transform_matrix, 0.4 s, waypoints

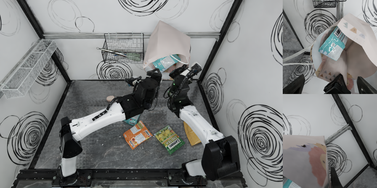R 435 -289 419, 89 -42 18, -27 -80 -53, 4. L 371 -136 397, 94 -32 -13, 12 -5 99, 87. Camera -128 -61 879, 64 0 -77, -1 -100 0
right matrix: -0.367 -0.269 0.890 0.435 -0.426 -0.802 -0.418 -0.289 0.827 -0.533 0.180 0.419; gripper: 0.004
left matrix: 0.327 0.123 0.937 0.371 0.945 -0.046 -0.324 -0.136 0.003 0.991 -0.132 0.397; gripper: 0.087

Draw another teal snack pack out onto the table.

right matrix: -0.510 -0.176 0.842 0.421 -0.388 -0.827 -0.408 -0.285 0.767 -0.535 0.354 0.428; gripper: 0.001
left matrix: 0.358 0.113 0.927 0.405 0.934 -0.053 -0.354 -0.153 0.009 0.992 -0.124 0.385; gripper: 0.088
